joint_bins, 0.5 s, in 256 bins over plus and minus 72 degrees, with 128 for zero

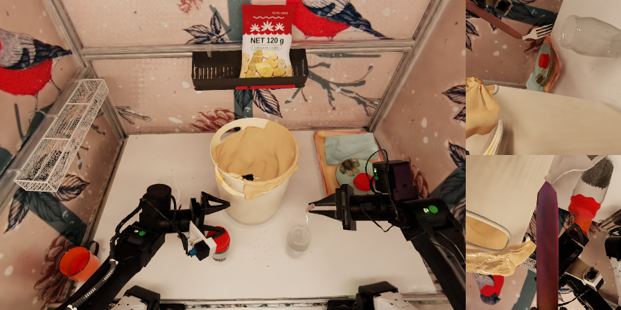R joints 9 52 59 -56 -50 111, 190 -145 289, 28 83 -49, -92 8 -39, 12. L joints -18 53 30 -3 57 99, 202 89 221, 18 -95 -27, -31 20 -93, 93. Camera -125 50 876, 64 1 -77, -1 -100 -2

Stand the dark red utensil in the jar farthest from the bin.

128 128 128 128 128 128 0 128 128 128 127 128 128 255
